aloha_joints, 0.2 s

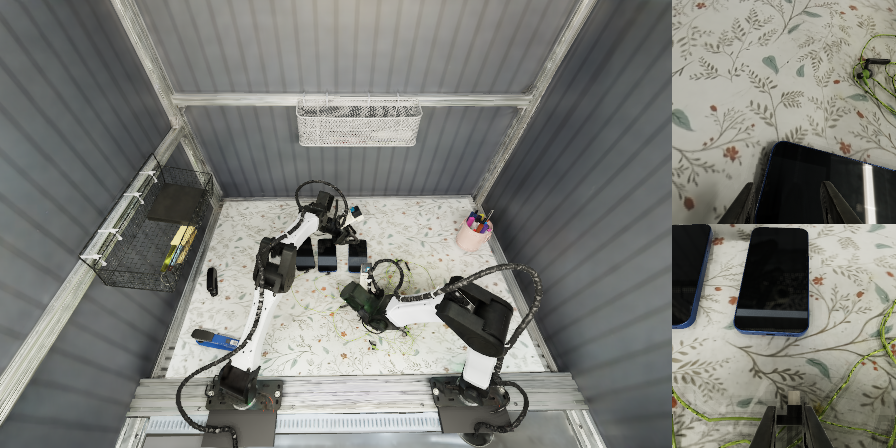R joints 56 106 48 3 41 42, 304 -45 33, 77 0 -64, 1 -100 2, 18. L joints -21 151 130 -41 46 43, 508 -20 51, 4 -78 -62, -97 -17 15, 44. Camera -117 54 894, 63 0 -77, -1 -100 -1
[-0.359, 2.640, 2.275, -0.720, 0.805, 0.743, 0.46, 0.972, 1.856, 0.832, 0.059, 0.711, 0.728, 0.19]

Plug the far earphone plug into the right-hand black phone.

[-0.359, 2.640, 2.275, -0.720, 0.805, 0.743, 0.46, 0.992, 1.916, 0.917, -0.025, 0.768, 0.793, 0.00]
